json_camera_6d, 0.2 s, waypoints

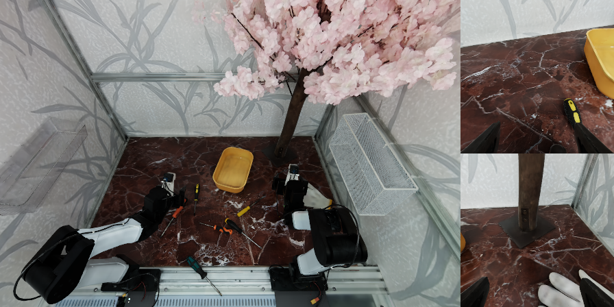R 264 107 922, 18 -52 83, 98 11 -14, 94. L -238 147 890, 15 -42 89, 98 18 -8, 76. Camera 888, 0 -64 -77
{"right": {"position": [0.264, 0.107, 0.922], "rotation": [0.018, -0.846, -0.532, 0.984, 0.109, -0.140], "gripper": 0.094}, "left": {"position": [-0.238, 0.147, 0.890], "rotation": [0.125, -0.888, -0.442, 0.981, 0.178, -0.081], "gripper": 0.076}}

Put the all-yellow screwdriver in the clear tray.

{"right": {"position": [0.264, 0.107, 0.922], "rotation": [0.018, -0.846, -0.533, 0.984, 0.109, -0.140], "gripper": 0.094}, "left": {"position": [-0.199, 0.156, 0.887], "rotation": [0.186, -0.914, -0.361, 0.957, 0.252, -0.143], "gripper": 0.070}}
